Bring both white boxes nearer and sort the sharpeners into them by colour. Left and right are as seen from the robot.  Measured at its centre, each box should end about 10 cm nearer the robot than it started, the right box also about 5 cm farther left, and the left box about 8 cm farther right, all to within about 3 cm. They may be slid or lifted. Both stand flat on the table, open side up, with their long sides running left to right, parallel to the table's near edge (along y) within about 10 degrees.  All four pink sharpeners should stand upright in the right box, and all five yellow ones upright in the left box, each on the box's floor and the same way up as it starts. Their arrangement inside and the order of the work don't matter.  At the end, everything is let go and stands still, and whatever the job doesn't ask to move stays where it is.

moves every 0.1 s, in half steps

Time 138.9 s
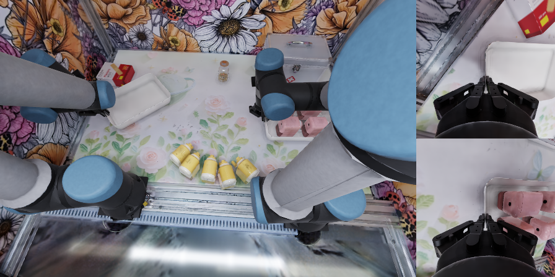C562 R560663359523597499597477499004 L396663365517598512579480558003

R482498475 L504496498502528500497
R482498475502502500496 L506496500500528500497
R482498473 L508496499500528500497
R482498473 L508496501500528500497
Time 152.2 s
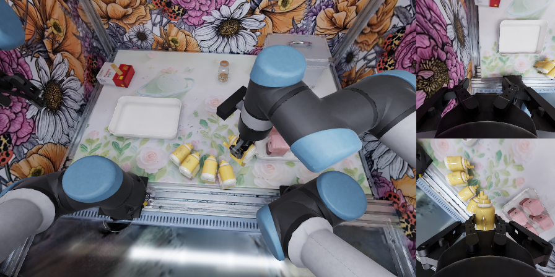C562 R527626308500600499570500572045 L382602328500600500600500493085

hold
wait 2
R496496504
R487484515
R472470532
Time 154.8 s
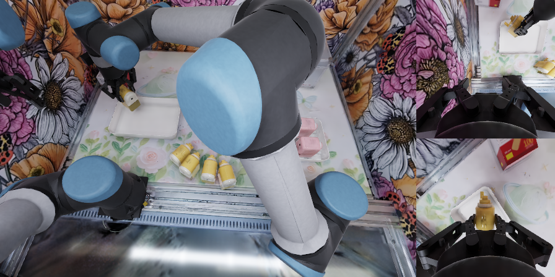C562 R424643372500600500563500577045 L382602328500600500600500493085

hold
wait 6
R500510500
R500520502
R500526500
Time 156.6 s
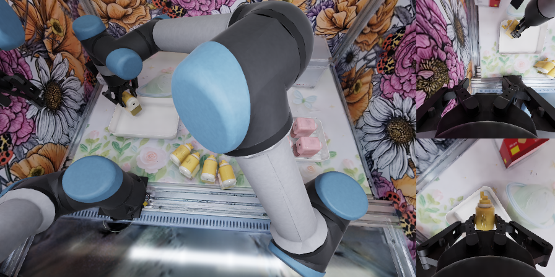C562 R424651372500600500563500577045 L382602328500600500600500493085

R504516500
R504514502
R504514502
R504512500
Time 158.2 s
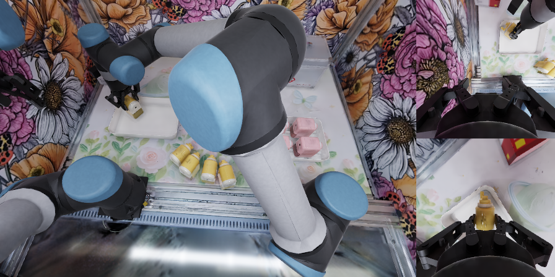C562 R424656372500600500563500578045 L382602328500600500600500493085

R504504502
R504504502
R504502502
R504502502
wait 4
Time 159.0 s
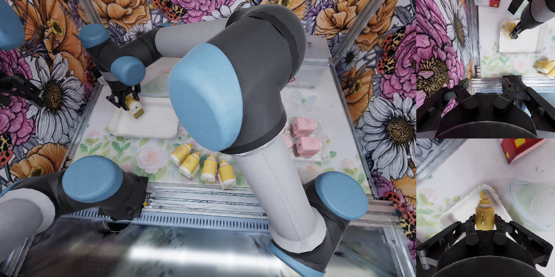C562 R424657372500600500563500577045 L382602328500600500600500493085

R500500500500500500514
R500498500500500500512
R500494500500500500512
R500492500500500500509
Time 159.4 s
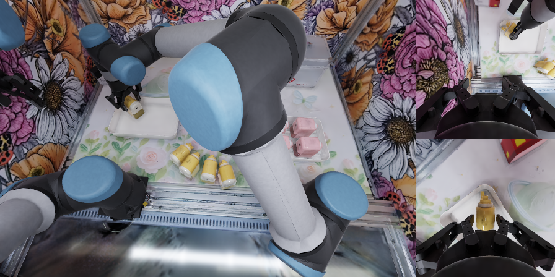C562 R424657372500600500563500577057 L382602328500600500600500493085

R500464500
R498436500
R526414476502516500500
R557412452502532502500
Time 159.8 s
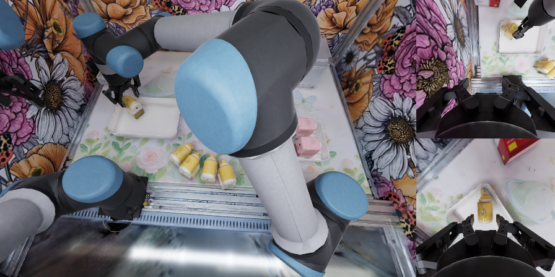C562 R428647369501600499567500574057 L382602328500600500600500493085

R549438458502526502500
R519468485500510502500
R496494502
R498496500
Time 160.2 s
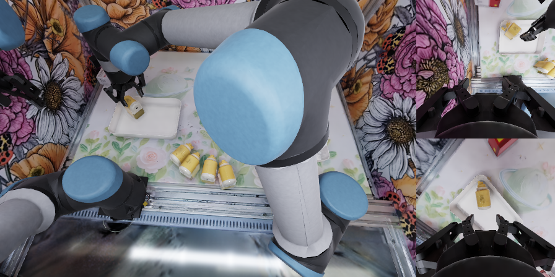C562 R432642366500600499573500568057 L382602328500600500600500493085

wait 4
R504494496
R523482484500504500500
R550466466500510500500
R578452446500516500500
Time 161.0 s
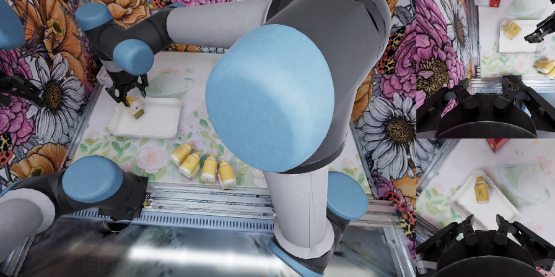C562 R436639363500600499575500566057 L382602328500600500600500493085

R601446428500518500500
R624446411500520500500
R641452397502524500500
R654464384502526500500
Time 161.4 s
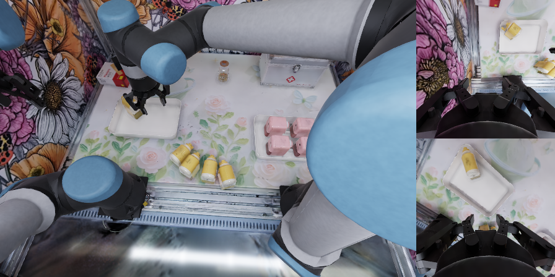C562 R460629345500600500584500555057 L382602328500600500600500493085

R661480374500528500500
R665500367500528502500
R660518366500528502500
R653536368502528500500
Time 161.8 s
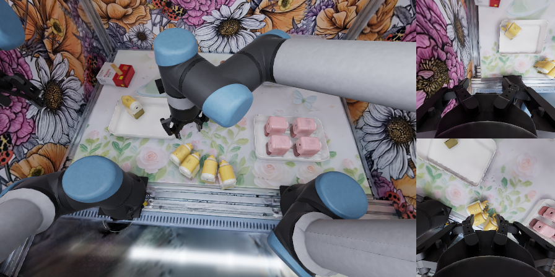C562 R490630320500600500592500539057 L382602328500600500600500493085

R639550375500526500500
R624562386500524500500
R605566402500520500500
R584562421500518500500
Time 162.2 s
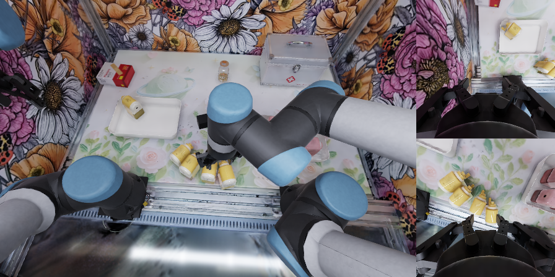C562 R512641300500600500597500525057 L382602328500600500600500493085

R562550443500514500500
R538532465500508500500
R515514485
R504504496
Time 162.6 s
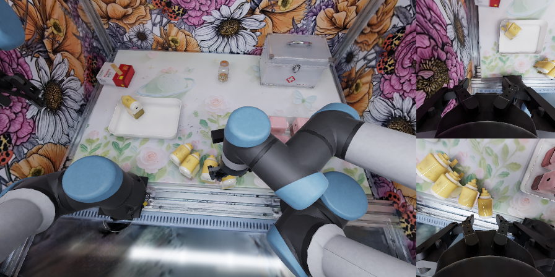C562 R518646294500600500598500521057 L382602328500600500600500493085

hold
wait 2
R502510500
R502518500
R502524500
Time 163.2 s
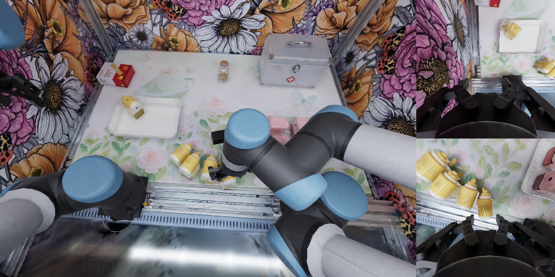C562 R518648294500600500598500521057 L382602328500600500600500493085

R502522500
R502522500
R502520500
R500518500
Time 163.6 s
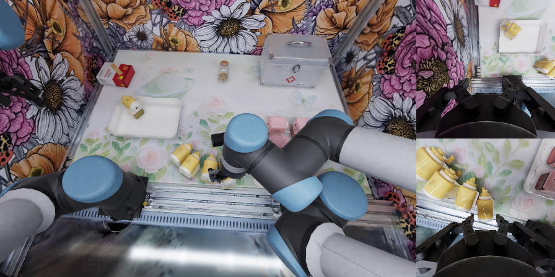C562 R518651294500600500598500521057 L382602328500600500600500493085

R502516500
R502514500
R502514500
R502512500
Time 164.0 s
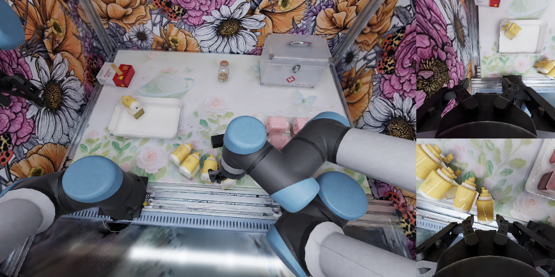C562 R518653294500600500598500521057 L382602328500600500600500493085

R502512500
R502512500
R502510500500498500500
R502510500
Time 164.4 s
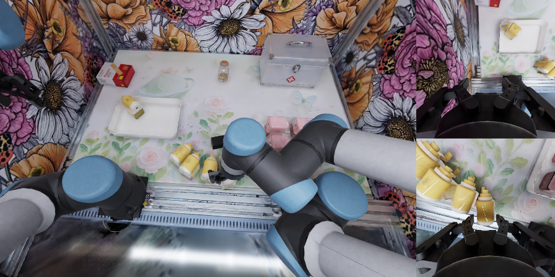C562 R518655294500600500598500521057 L382602328500600500600500493085

R502508500
R502508500
R502508500
R502508500
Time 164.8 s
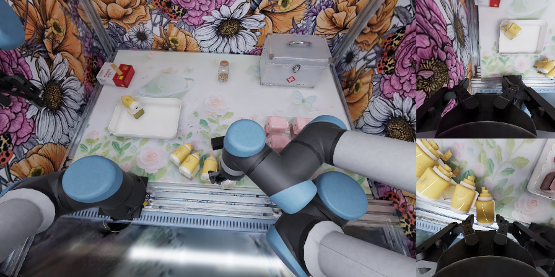C562 R518656294500600500598500522057 L382602328500600500600500493085

R502508500
R502508500
R502508500
R502508500
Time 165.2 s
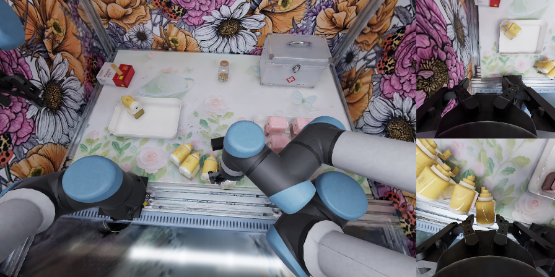C562 R518657294500600500598500522057 L382602328500600500600500493085

R502508500
R502508500
R502506500
R502504500
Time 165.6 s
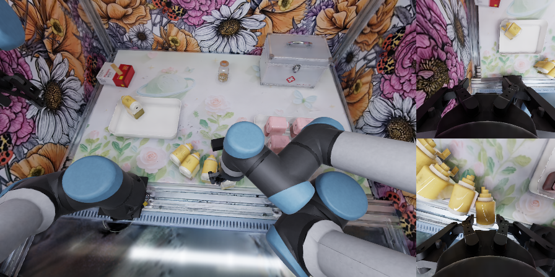C562 R518658294500600500598500522057 L382602328500600500600500493085

hold
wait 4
R500498500500500500460
R500496500500500500460
R500492500500500500460
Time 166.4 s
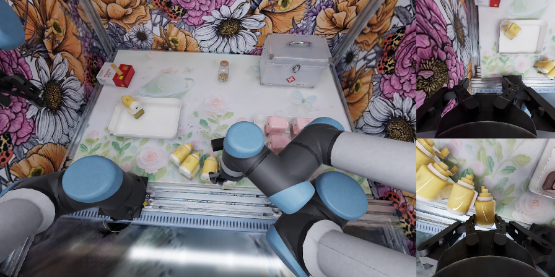C562 R519658294500600500598500522045 L382602328500600500600500493085

R498490502500500500460
R498476502500500500460
R496466502500500500460
R496434502
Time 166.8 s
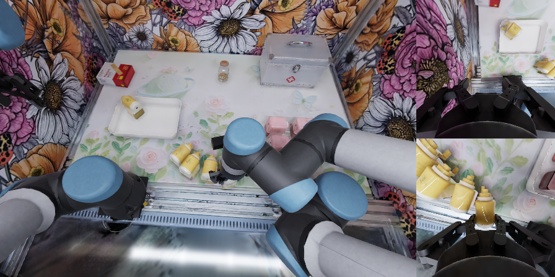C562 R519654294501600499598499522045 L382602328500600500600500493085

R496414504
R498396504
R498398502
R470404530502484502490
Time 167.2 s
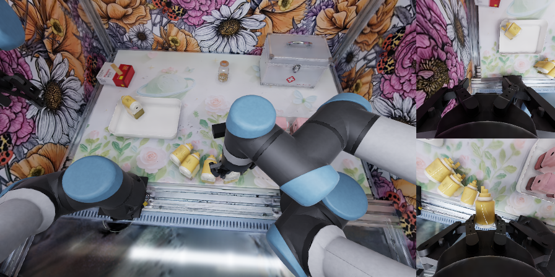C562 R518637295501600499597500523045 L382602328500600500600500493085

R444410560502468502490
R454446552502472502490
R480476522500488500490
hold
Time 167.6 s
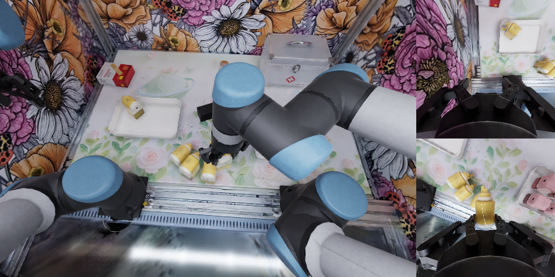C562 R512628301500600500594500535045 L382602328500600500600500493085

R498496500
R500494500
R498494500
hold
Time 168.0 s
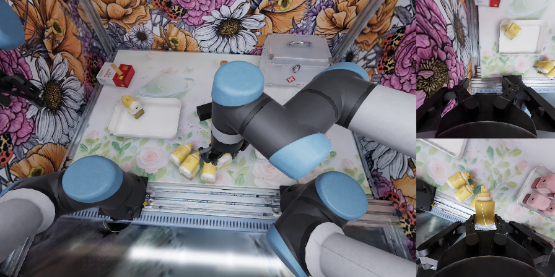C562 R512628301500600499594500535045 L382602328500600500600500493085

hold
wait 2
R494496506500498500490
R480486524500494500490
R456474549500488500490
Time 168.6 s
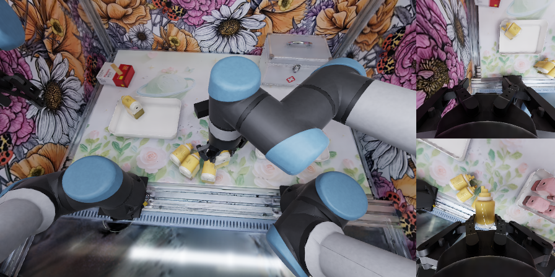C562 R509626304500600500593500537045 L382602328500600500600500493085

R432464577500482500490
R409464601500476500490
R393468620500474500490
R380480635500470500490
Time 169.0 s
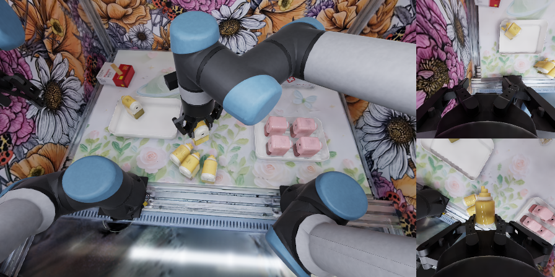C562 R492619323500600500586500551045 L382602328500600500600500493085

R372496644500470500490
R369514646500468500490
R372532644500470500490
R380546635500472500490
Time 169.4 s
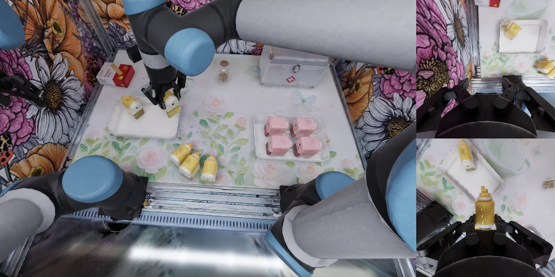C562 R469622350500600500575500567045 L382602328500600500600500493085

R395556620500474500490
R413556599500478500490
R435548573500484500490
R461534545500490500490
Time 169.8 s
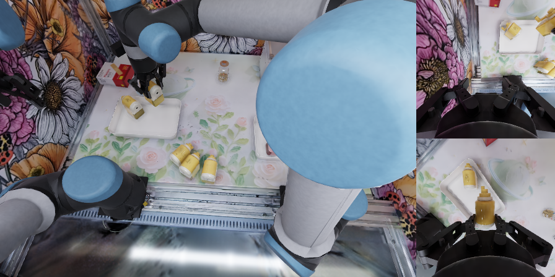C562 R453631366500600500565500576045 L382602328500600500600500493085

R484518521
R496506506
hold
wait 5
R500514502
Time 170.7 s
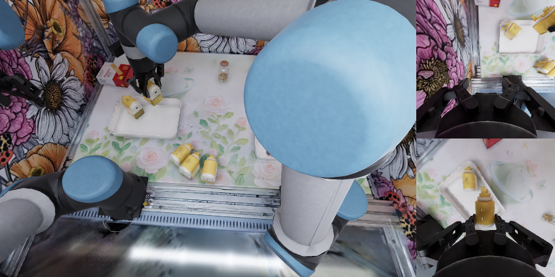C562 R452632368500600500564500577045 L382602328500600500600500493085

R500526500
R502534500
R502534498
R502536498
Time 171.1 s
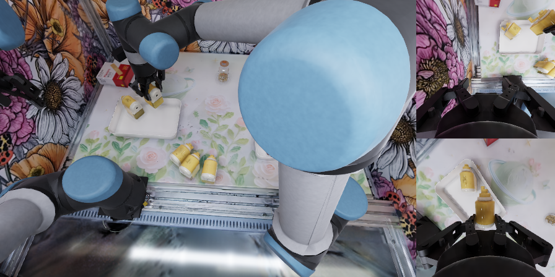C562 R452637368500600500564500577045 L382602328500600500600500493085

R502536498
R504538498
R504536498
R504528498
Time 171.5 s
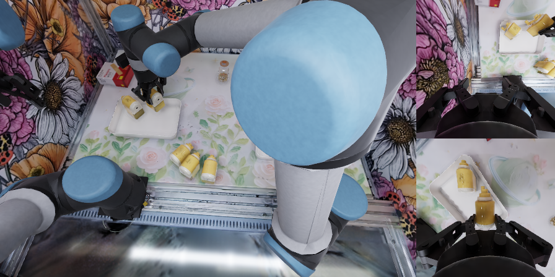C562 R452643368500600500564500577045 L382602328500600500600500493085

R502524498
R502526498
R502528498
R504526496
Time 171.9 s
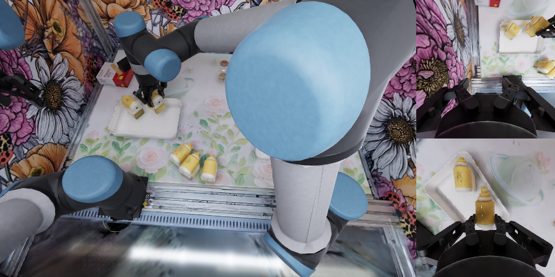C562 R452647369500600500564500577045 L382602328500600500600500493085

R504524496
R504522496
R502520498
R504518498
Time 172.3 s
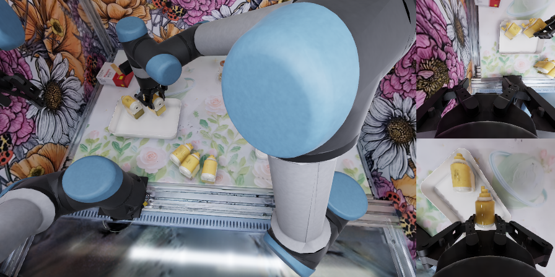C562 R452650369500600500564500577045 L382602328500600500600500493085

R504518498
R504516496
R502516496
R502514496
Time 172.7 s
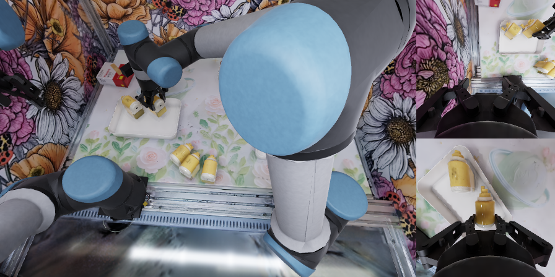C562 R452652369500600500564500577045 L382602328500600500600500493085

R502514496
R504512496
R504512496
R502510496
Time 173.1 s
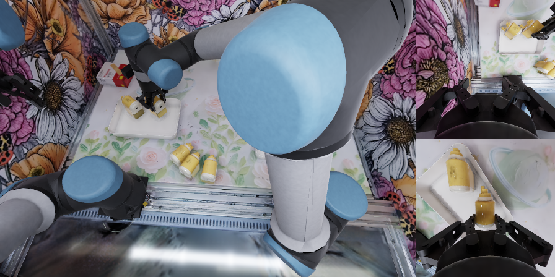C562 R452654369500600500564500577045 L382602328500600500600500493085

R502510496
R502510496
R502510496
R502510496
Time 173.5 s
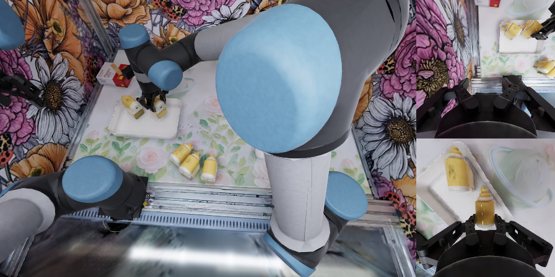C562 R452655369500600500564500577045 L382602328500600500600500493085

R502510496
R502510496
R504510496
R504510496
